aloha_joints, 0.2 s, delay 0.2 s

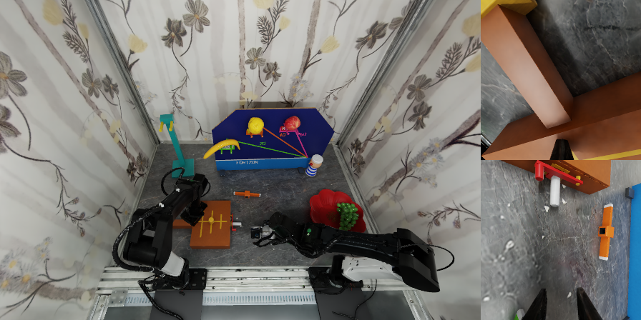R joints 64 71 36 -17 17 -41, 182 -42 98, 51 40 -76, 82 3 57, 27. L joints -12 88 54 -63 -1 -73, 218 267 63, -10 7 -99, 86 -50 -12, 0. Camera -119 86 912, 63 -2 -78, -1 -100 1
[-0.202, 1.541, 0.949, -1.093, -0.024, -1.275, 0.00, 1.115, 1.248, 0.633, -0.288, 0.300, -0.717, 0.29]

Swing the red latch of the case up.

[-0.197, 1.604, 0.883, -0.992, -0.031, -1.271, 0.00, 1.181, 1.452, 0.605, 0.081, 0.235, -0.676, 0.28]
